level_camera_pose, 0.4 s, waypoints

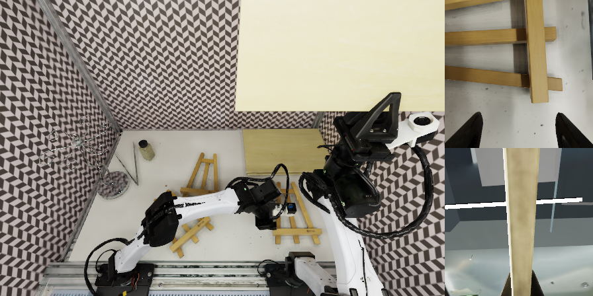R 246 192 250, 1 -100 5, 0 5 100, 9. L 185 783 280, 55 83 -6, -7 -3 -100, 58. Camera 881, -1 78 63, 100 1 0
R562548312501400505500505600009 L546696320555583494493497400058

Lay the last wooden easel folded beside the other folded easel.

R562548312501400505500505600000 L503697338544589489477499403058
